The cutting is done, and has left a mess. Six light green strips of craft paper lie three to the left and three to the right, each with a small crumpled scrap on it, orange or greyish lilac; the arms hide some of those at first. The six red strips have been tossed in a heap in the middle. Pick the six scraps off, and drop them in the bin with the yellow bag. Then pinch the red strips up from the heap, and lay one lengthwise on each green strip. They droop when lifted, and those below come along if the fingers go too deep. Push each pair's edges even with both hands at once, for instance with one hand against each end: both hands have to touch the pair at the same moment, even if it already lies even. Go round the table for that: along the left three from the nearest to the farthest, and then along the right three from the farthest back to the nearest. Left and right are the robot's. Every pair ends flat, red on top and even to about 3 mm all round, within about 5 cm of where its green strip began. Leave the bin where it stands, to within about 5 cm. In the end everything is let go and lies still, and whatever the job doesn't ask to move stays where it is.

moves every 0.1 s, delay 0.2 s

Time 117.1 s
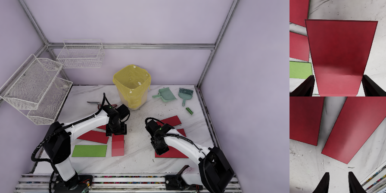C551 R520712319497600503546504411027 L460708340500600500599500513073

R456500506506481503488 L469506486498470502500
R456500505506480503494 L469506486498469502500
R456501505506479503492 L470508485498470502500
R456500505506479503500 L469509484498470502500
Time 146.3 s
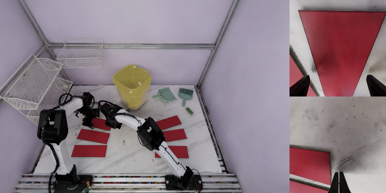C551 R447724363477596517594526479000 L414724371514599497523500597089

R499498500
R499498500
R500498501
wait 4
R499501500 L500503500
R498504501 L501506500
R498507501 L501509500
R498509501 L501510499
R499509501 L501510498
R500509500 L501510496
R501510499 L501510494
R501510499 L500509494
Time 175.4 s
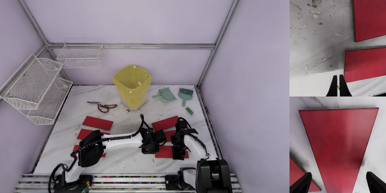C551 R548722320487599501496500400091 L516722320519598507598481496000

L501502500
L501502500
L501502500
L500502500
L501502501
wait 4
R500503499 L501505501
R500506499 L501507501
R499509499 L501510502
R499510500 L500513502
R499510501 L499516502
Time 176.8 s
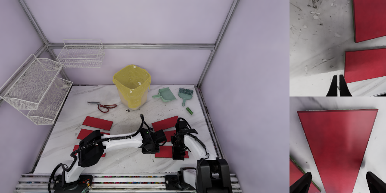C551 R548724319487599500496499400091 L516722320520598507598481496000

R500506502 L498514502
R500504502 L498510502
R500501503 L499507502
R500501502 L499506501
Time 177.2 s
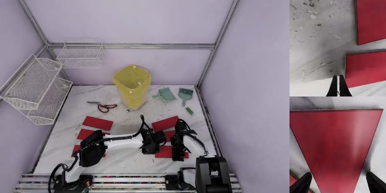C551 R548726319487599499497499400091 L516724320519598507598481496000

L498506501
L498506501
L498505501
L498504500
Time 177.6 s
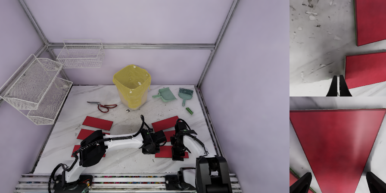C551 R548726319487599500497500400091 L516725321520598507598480496000

L499502500
hold
hold
hold
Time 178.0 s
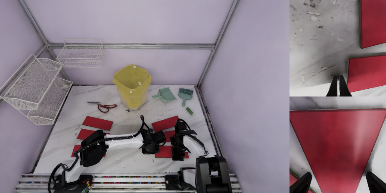C551 R548726319487599501496500400091 L516726321519598507598481496000

R500500500500499500480 L502500499
R500500500500499500480 L503499499
R500500500500499500489 L505499499
L506499499
R500499500 L508499500
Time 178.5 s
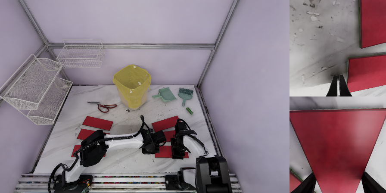C551 R548726319487599501496500400074 L516726321519598507598481496000

R500498500 L508499500
L508499499
L508499499
L506500499
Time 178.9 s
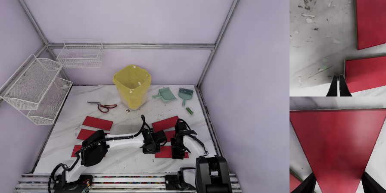C551 R548726319487599501496500400074 L517726321519598507598481496000

L505499499
L503499498
L503500498
L503500498
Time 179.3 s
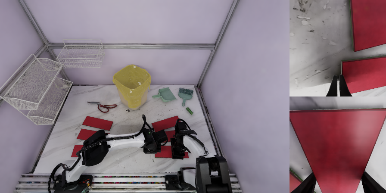C551 R548726319487599501496500400074 L518726322519598507598481496000

L503500498
L503500498
L502500498
L502500498
R500499502 L502500498
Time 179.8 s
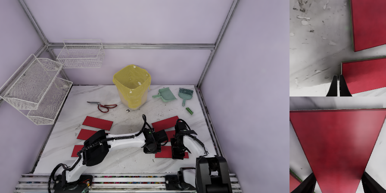C551 R548726319487599500497500400074 L518726322518598507598482496000

R500499503 L502500499
R499499503 L502500499
R499499503 L502500499
R499499503 L502500499
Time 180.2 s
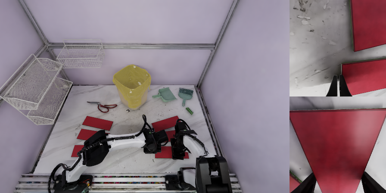C551 R548726319487599500497499400074 L518726322518598507598482497000

R499499503 L502500499
R499499502
R499500502
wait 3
L495495500
R499500501 L489490500
R499500501501500501516 L486481500
R499500501500501500516 L484473499
R500499500501501500512 L484465500
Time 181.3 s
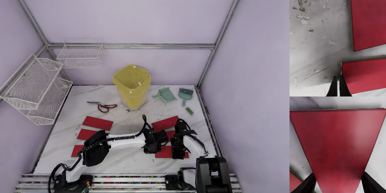C551 R548725319487599501497500400076 L518726322519598508598482497000

R500499499 L485456501
R501494502503501501500 L475455506501494501514
R500491504506500501500 L465455511503487502509
R500484505507500501500 L454459513504481504513
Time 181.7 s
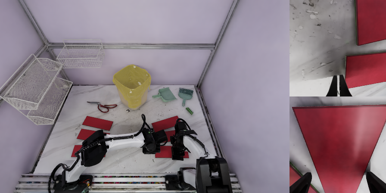C551 R548725320487599503497502400091 L516723320517598506599483497001

R499480505506500501500 L446465516504476507506
R500475503 L442472518504474508513
R500472502 L441475518505473509509
R497475503498498495500 L439476516505474509513
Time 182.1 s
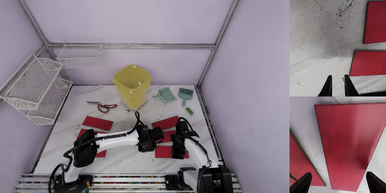C551 R547720323486598511497511401091 L508715322514599509598485511018

R494480503496497491500 L440475515505474509509
R493485504496496488500 L439475515505474509513
R497488505495498486500 L439477515505475509508
R500489507496499485500 L437479514505475509512
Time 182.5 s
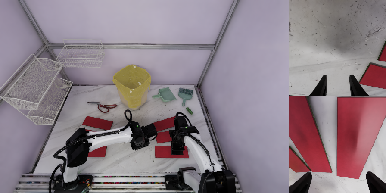C551 R544711326488598513502513401091 L495712326504599514594491533034

R501490508497499484500 L437480513505476509508
R501491508497499484500 L437480512505477509512
R502493508497499484500 L437480511504477509508
R503493508497500485500 L437481510504478509511
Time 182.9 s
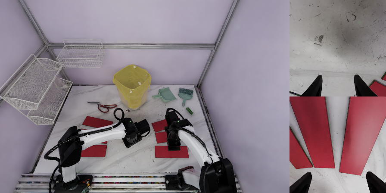C551 R540706330499599510509510401091 L480709332494598517583495556051

R503494508498500485500 L436482509504478510507
R503494508498499486500 L436483508504479510511
R503495507498499486500 L436483507504479510508
R503496507498499487500 L435484506503480510511
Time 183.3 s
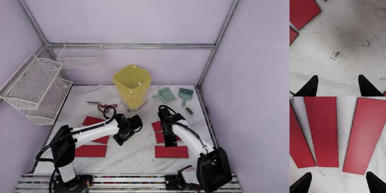C551 R537704334509599509513508401091 L467706336486597517569498572065

R504496507498499487500 L436484506503480510507
R504497506498499487500 L436485505503481511511
R505497505498499488500 L440486502502483510508
R506498502498499490500 L447486499502486510500
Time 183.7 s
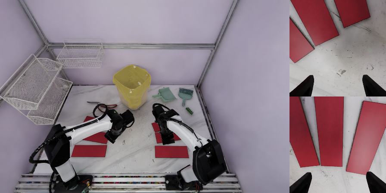C551 R535703337516598509515506401091 L455705340479596516556499583077

R505498505498499488500 L453486497501488509510
R503497507498498487500 L458487496501489508510
R501498509498498486500 L460488495501490508506
R504498507498498487500 L463488494500491508500
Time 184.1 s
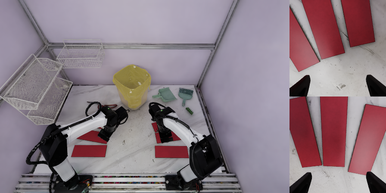C551 R533702340523597509518504402091 L444704344472595514542499591092

R507498504498499488500 L466487493500493508500
R507498503498499489500 L468487492500494507500
R507498503498499489500 L469487492500494507500
R506499503498498489500 L469488492500494507500
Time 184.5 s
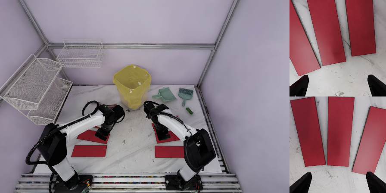C551 R531701343528596509520503402091 L439704345469594512536500593093

R506499503498498489500 L469488491500494507500
R507499501498499490500 L472488490500495507500
R509499500499500491500 L475488489499497506500
R511500498499500492500 L478488489499498506500
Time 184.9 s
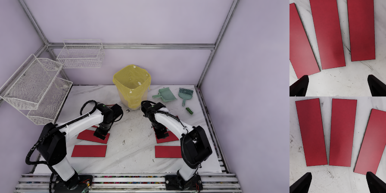C551 R530701345531594509522502402091 L437704346468594512532499595093

R511500497498500493500 L479488489499498506500
R510500497498500493500 L479488489499498506500
R510500497498500494500 L479488489499498506500
R508501498498500494500 L481489490499499505500
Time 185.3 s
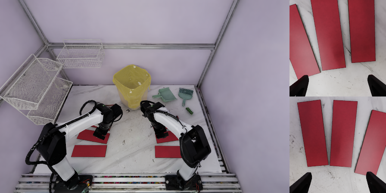C551 R530701345534594509522502402091 L435704346466593512531499595093

R505500499499500496500 L487493493499499504500
R503500500 L493498495498500503500
L497501498
L500502499
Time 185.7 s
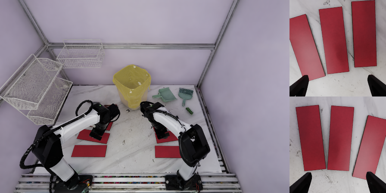C551 R532701344538592507522499402091 L431700344463592511530500595093

L501502500
L501502501
L501502501
L501502501
L501502501
L501502501
L501502501
L501502501
L501502501
hold
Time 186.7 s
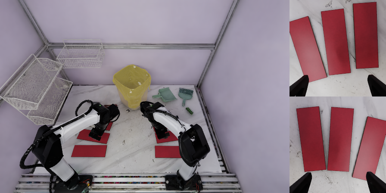C551 R532701344539592508522499402091 L430701343462592510530502595093

hold
hold
hold
hold
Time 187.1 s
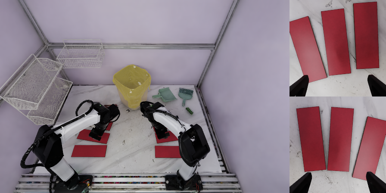C551 R532701344539592508522499402091 L430701344462592510530502596093

hold
hold
hold
hold
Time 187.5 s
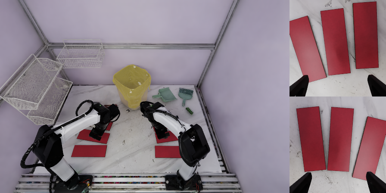C551 R532701344539592508522499402091 L431701344462592511530501596093

hold
hold
hold
hold
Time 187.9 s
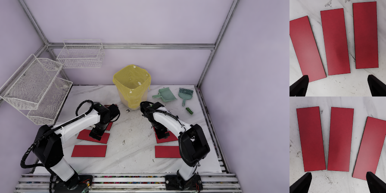C551 R532701344539592508522499402091 L431701344462592511530501596093

hold
hold
hold
hold
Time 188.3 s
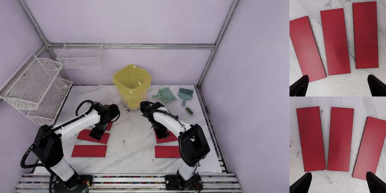C551 R532701344539592508522499402091 L431701344462592511530501595093

done
